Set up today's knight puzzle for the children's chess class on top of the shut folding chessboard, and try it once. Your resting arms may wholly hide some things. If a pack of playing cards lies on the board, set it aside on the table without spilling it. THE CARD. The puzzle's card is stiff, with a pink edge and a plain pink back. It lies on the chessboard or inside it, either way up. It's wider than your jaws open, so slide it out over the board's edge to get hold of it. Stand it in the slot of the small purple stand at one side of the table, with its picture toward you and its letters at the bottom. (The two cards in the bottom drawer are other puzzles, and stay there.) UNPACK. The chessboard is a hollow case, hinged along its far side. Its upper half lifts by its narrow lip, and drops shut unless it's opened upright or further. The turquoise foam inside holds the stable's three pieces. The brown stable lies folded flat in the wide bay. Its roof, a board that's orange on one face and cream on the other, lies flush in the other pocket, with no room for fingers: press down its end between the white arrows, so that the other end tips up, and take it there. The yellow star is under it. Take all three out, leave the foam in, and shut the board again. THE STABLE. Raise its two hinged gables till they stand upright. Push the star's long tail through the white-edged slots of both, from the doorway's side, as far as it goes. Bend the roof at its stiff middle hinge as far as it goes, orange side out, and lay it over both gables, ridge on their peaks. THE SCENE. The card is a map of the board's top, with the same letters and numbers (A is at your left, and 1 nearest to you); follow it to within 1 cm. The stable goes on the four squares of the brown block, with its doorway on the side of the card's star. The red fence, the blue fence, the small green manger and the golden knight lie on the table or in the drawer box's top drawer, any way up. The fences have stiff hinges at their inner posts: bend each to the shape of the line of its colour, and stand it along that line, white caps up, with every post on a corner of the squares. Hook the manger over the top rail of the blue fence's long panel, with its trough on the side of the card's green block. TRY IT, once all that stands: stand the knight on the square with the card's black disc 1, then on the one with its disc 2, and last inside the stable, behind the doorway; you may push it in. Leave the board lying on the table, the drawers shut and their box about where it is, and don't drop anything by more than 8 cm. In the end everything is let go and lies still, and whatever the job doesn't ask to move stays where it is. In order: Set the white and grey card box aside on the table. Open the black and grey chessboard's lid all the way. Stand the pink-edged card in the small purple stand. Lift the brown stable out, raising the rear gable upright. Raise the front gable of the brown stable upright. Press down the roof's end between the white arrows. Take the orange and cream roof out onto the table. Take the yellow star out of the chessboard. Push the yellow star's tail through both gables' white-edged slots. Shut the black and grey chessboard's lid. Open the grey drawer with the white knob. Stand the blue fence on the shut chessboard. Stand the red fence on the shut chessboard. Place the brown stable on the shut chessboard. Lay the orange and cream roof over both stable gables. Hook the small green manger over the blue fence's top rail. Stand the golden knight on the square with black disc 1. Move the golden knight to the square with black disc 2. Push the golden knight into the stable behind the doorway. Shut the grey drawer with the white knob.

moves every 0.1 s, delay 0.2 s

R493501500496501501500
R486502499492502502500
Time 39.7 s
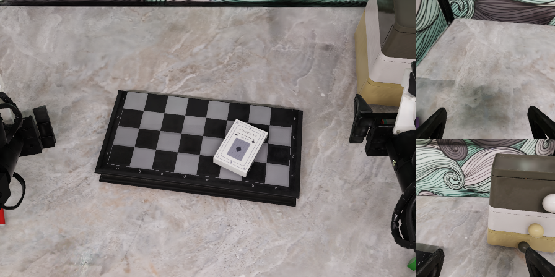C561 R573648352501523597600497500093 L416665357482551584598502520092

R477502499486505504500
R471496500484507506500
R471498499480510507500
R473506495476513507500
R474514491472514507500
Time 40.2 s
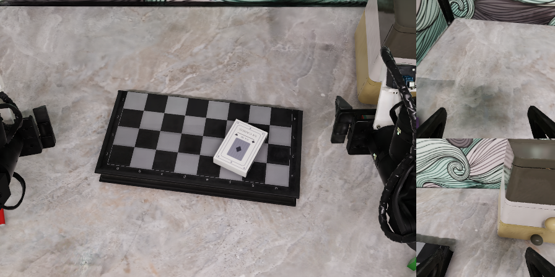C561 R563648353500537593600501500093 L416665357482551584598502520092

R473517489470515506500
R473521488468515506500
R472522485467515505500
R475519483469514505500
R478516482472513504500
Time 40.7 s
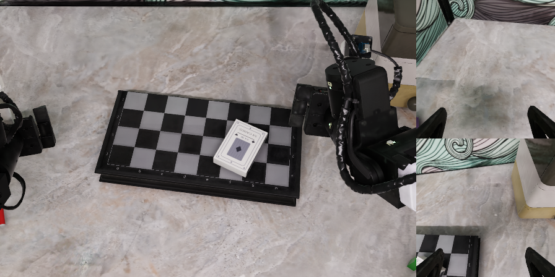C561 R547650353504565576599509487093 L416665357482551584598502520092

R483514482475512503500
R484512483478510503500
R483510484480509503500
R481509485481508503500
R480507486481507503500
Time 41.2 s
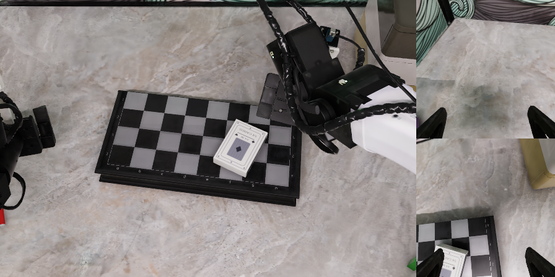C561 R538654351508583555596509473093 L416665357482551584598502520092

R480507486481506503500
R481506486482506503495
R481506485482506503495
R481506485482506503500
R481506485482506502500
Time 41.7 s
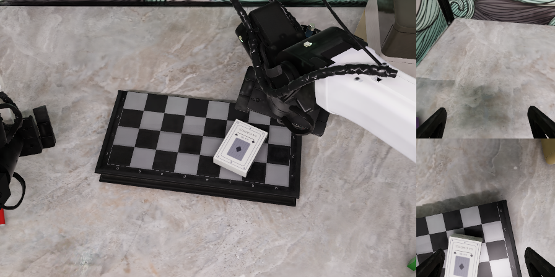C561 R530655351506592538593509465088 L416665357482551584598502520092

R482506485482505502500
R482505484482505502500
R483505483482505502500
R483505483482505501500
R484505483483504501500
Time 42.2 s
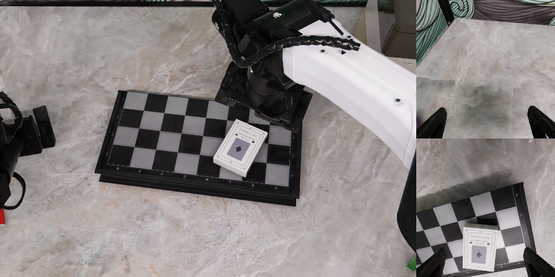C561 R521656350502598522590508458088 L416665357482551584598502520092

R485505482483504501500
R489504482485504500500
R491503483486504500500
R495503484489503499500
R498503486491502498500
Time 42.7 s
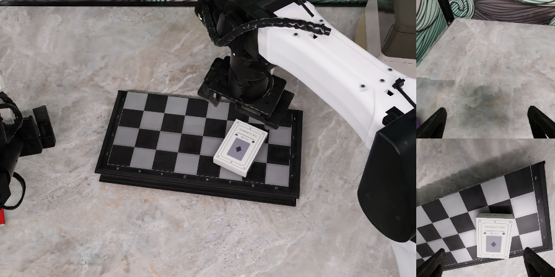C561 R515657350498600509588506453088 L416665357482551584598502520092

R500502487493501497500
R500501490495500497500
R500502491496500498500
R500502491496500498500
R501502493497500498500
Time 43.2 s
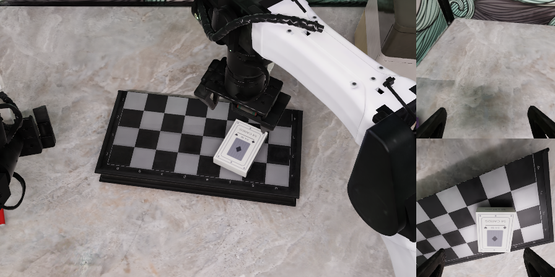C561 R514657348498600504587504452088 L416665357482551584598502520092

R501502495
R501501498
hold
hold
hold
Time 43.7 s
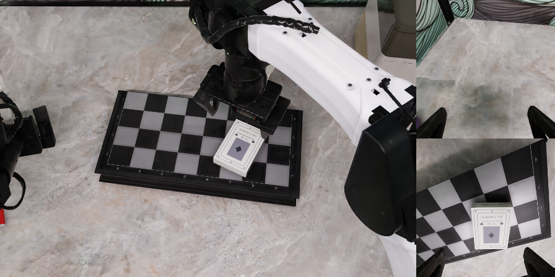C561 R514658346499600501588501452088 L416665357482551584598502520092

hold
R501506499
R501512496
R503522492500499500500
R503525490
R500519495503499502500
R496511502506499504500
R494502507507499505500
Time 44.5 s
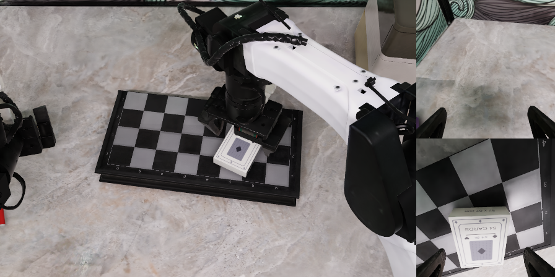C561 R517671341504600494588493452088 L416665357482551584598502520092

R495500506507499505500
R496497505506499504500
R497498503504499503500
R498498503504499503500
R498497502503500502500
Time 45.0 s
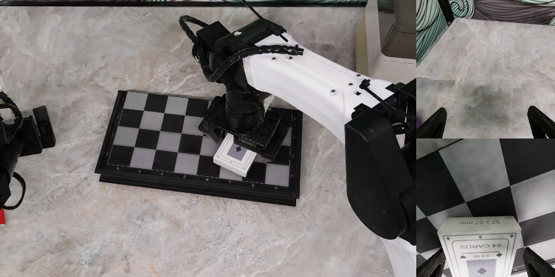C561 R516673342502600497588497452088 L416665357482551584598502520092

R499497501503499502500
R499497501503499502500
R499497501503499502500
R499497501
R499497501502500501465
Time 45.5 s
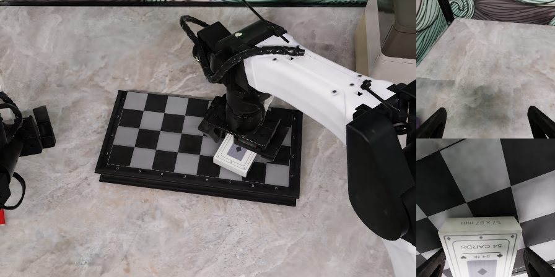C561 R516674342501600498588498452088 L416665357482551584598502520092

R499497501501500501465
R501496499500500500481
R501496498500500499492
R501496498500500499492
R501496498500500499492
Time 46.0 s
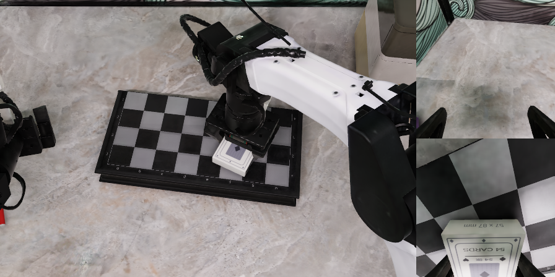C561 R515674343499600500588501452062 L416665357482551584598502520092

R502496499
R502496500
R502497501
R501497501
R500498502
R500498502
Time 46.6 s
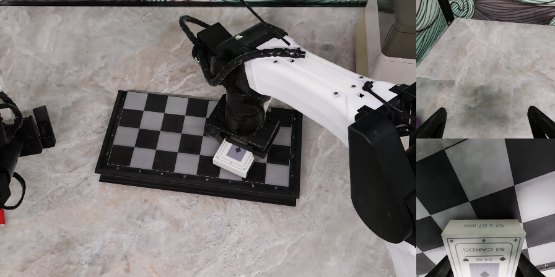C561 R515673342500600500588500453062 L416665357482551584598502520092

hold
hold
R499499502
R499500502
R499500502
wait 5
